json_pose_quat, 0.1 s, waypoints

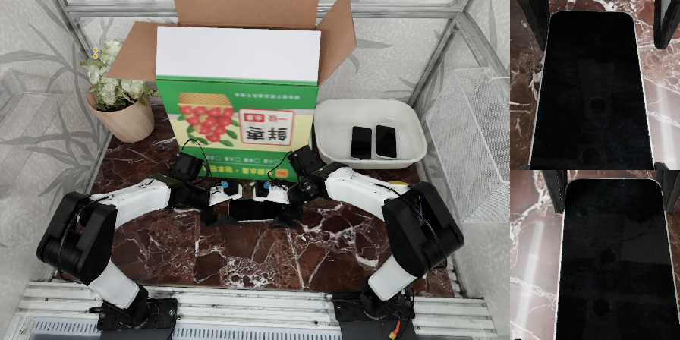R 245 -54 89, -2 66 -75, 100 1 -2, 90. L 255 51 87, -2 -78 -62, -100 1 2, 71. Camera -143 -19 878, 56 1 -83, -3 -100 -3
{"right": {"position": [0.245, -0.054, 0.089], "rotation": [0.258, -0.662, -0.661, -0.241], "gripper": 0.090}, "left": {"position": [0.255, 0.051, 0.087], "rotation": [0.315, 0.636, -0.638, 0.298], "gripper": 0.071}}

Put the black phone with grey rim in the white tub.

{"right": {"position": [0.253, -0.052, 0.085], "rotation": [0.250, -0.664, -0.659, -0.250], "gripper": 0.056}, "left": {"rotation": [0.312, 0.637, -0.638, 0.301], "gripper": 0.056}}
